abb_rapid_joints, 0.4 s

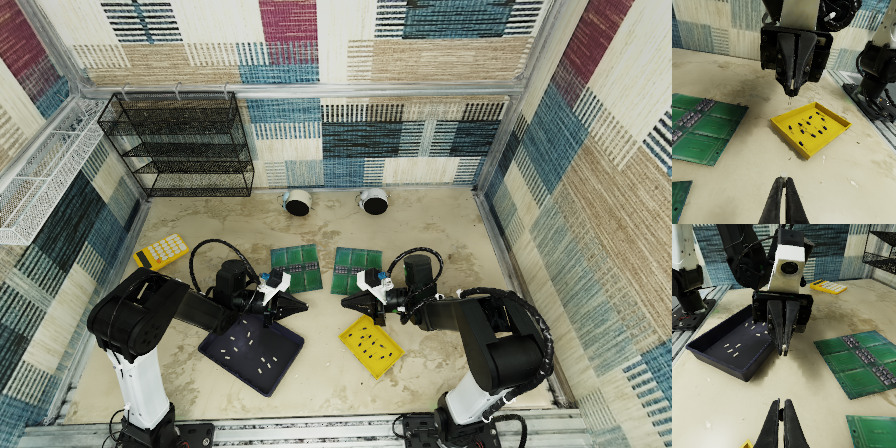R joints 12 92 29 25 -71 -33, 263 -94 112, 8 98 -19, 99 -9 -5, 4. L joints -24 111 37 49 68 15, 270 16 81, -6 -98 -16, -99 3 16, 3. Camera -127 -61 884, 63 -1 -77, -3 -100 -1
T_ROB_R: MoveAbsJ [11.6,91.8,29.5,25.0,-71.1,-33.5], vmax, fine, tool0;
T_ROB_R: g_MoveTo 3.6;
T_ROB_L: MoveAbsJ [-24.2,111.2,36.8,48.9,67.5,15.1], vmax, fine, tool0;
T_ROB_L: g_MoveTo 2.9;

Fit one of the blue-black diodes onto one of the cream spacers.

T_ROB_R: MoveAbsJ [15.0,105.5,24.6,78.3,-71.0,-2.4], vmax, fine, tool0;
T_ROB_R: g_MoveTo 0.0;
T_ROB_L: MoveAbsJ [-25.5,118.5,38.6,77.8,69.1,1.5], vmax, fine, tool0;
T_ROB_L: g_MoveTo 0.0;
